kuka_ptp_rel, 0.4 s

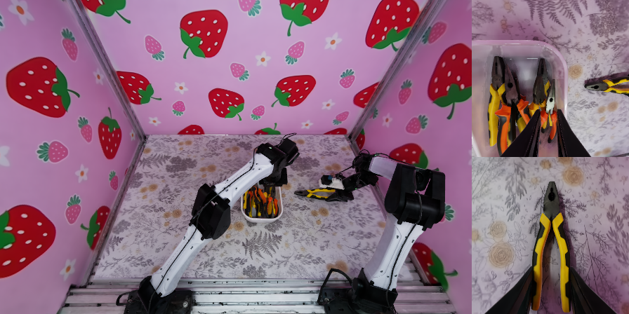R joints -17 125 85 -58 -31 -107, 382 -335 15, 7 52 -85, 100 -7 4, 51. L joints -46 147 146 -73 -3 -42, 388 -85 95, 20 -14 -97, -8 -99 13, 23. Camera -49 63 797, 64 0 -77, -1 -100 -1

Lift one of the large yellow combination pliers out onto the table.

R: PTP_REL {A1 -0.61, A2 0.45, A3 2.24, A4 -1.84, A5 0.00, A6 -0.65}
R: GRIP(64.3)
L: PTP_REL {A1 -0.18, A2 1.42, A3 -1.90, A4 3.72, A5 -0.01, A6 -0.20}
